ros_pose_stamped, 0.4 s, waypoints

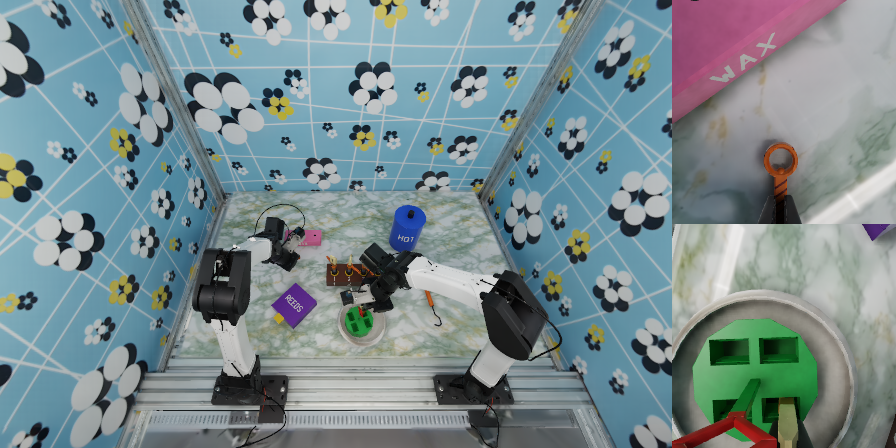R 210 -19 72, -9 37 -92, 96 27 1, 8. L 407 229 16, 33 -24 -91, -58 -81 1, 6. Camera -116 65 884, 62 0 -78, 0 -100 -1
right_pose: {position: {x: 0.2098, y: -0.0191, z: 0.0724}, orientation: {x: -0.592, y: -0.782, z: -0.123, w: 0.154}}
right_gripper: {position: 0.0083}
left_pose: {position: {x: 0.4068, y: 0.2292, z: 0.0156}, orientation: {x: 0.932, y: -0.298, z: 0.197, w: 0.066}}
left_gripper: {position: 0.0055}

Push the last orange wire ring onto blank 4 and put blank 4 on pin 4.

right_pose: {position: {x: 0.2050, y: -0.0227, z: 0.0841}, orientation: {x: -0.593, y: -0.782, z: -0.111, w: 0.156}}
right_gripper: {position: 0.0000}
left_pose: {position: {x: 0.4123, y: 0.2227, z: 0.0305}, orientation: {x: 0.937, y: -0.268, z: 0.211, w: 0.078}}
left_gripper: {position: 0.0000}
